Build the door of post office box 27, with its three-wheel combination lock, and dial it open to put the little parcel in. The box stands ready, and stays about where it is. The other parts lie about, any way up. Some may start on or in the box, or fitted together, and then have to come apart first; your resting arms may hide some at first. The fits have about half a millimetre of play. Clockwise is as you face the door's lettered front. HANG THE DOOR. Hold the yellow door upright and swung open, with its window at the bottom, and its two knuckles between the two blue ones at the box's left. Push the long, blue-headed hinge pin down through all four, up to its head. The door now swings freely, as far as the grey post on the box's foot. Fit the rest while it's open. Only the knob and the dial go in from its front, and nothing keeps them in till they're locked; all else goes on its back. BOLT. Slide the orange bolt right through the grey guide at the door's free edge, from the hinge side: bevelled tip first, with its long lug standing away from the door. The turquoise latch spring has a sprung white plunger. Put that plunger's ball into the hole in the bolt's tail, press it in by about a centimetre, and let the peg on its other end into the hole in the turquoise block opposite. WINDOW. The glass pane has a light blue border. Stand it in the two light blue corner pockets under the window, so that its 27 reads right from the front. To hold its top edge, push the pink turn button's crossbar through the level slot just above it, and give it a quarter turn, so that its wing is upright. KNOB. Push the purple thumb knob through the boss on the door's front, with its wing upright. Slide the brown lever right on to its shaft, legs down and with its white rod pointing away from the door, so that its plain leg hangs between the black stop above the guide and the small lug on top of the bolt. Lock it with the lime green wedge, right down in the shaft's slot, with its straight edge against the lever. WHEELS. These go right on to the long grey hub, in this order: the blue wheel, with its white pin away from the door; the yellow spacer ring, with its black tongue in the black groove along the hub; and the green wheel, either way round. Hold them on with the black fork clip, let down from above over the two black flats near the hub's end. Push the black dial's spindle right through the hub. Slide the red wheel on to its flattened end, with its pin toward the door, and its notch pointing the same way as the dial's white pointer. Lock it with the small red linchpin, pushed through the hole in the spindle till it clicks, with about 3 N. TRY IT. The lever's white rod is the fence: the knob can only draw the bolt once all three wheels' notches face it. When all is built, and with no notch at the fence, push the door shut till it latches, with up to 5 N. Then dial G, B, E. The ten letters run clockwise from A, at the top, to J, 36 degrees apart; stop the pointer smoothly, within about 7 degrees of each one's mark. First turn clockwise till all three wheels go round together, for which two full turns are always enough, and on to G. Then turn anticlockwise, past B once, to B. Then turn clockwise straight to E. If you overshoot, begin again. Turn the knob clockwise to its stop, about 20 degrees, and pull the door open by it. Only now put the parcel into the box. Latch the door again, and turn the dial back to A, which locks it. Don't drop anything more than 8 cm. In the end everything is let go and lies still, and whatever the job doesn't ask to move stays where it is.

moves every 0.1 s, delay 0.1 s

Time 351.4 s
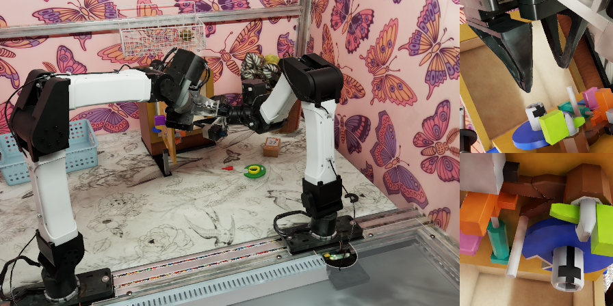C531 R474630525402509518490401494049 L472613502502553585481583448082

R520520499485520484500
R520520498484519484500
R521520497484519484500
R522521497483520484500
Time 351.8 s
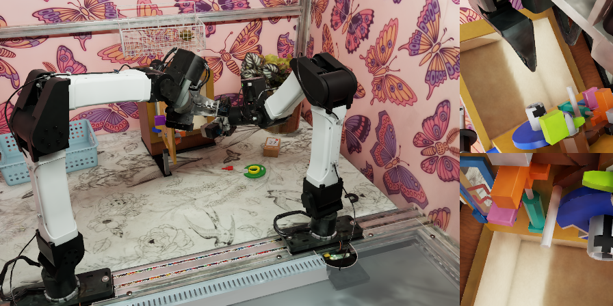C531 R479634526410526535476403511049 L472613502502553585481583448082

R522520496483520484500
R522518497484520485500
R522515498484520485500
R522510499486520486500
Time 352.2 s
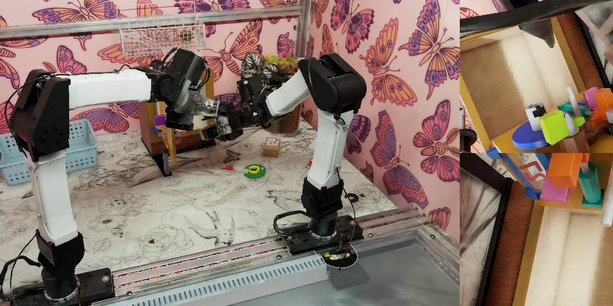C531 R484641525423546545465412532049 L472613502502553585481583448082

R522507499486521486500
R523507498486521486500
R523508498486521486500
R524508497486520486500
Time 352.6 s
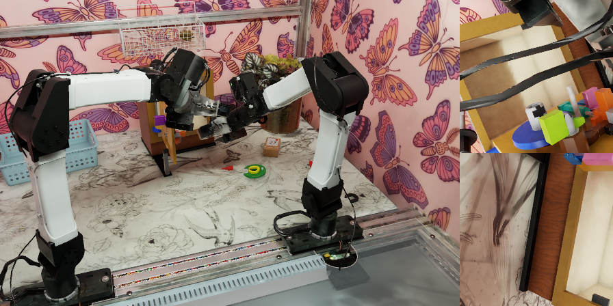C531 R489645525441563550461423551049 L472613502502553585481583448082

R524510496486520486500
R524513495485520486500
R524516494484521485500
R525517493483521485500
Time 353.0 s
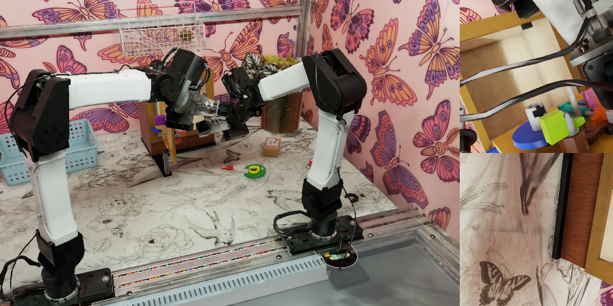C531 R494647525459576551464435567049 L472613502502553585481583448082

R525515493484520485500
R525514493484520485500
R525514491484520485500
R525514490484520485500
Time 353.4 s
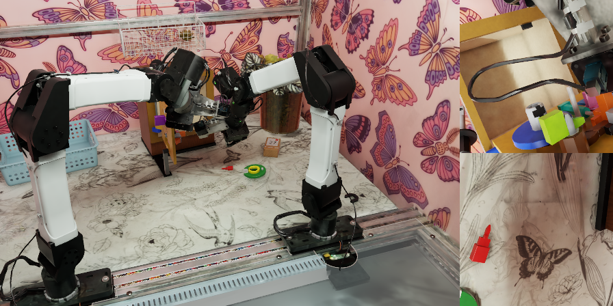C531 R499651525480587545471451582049 L472613502502553585481583448082

R526514489484520485500
R526513488483520484500
R526512488483520484500
R527511487483520484500
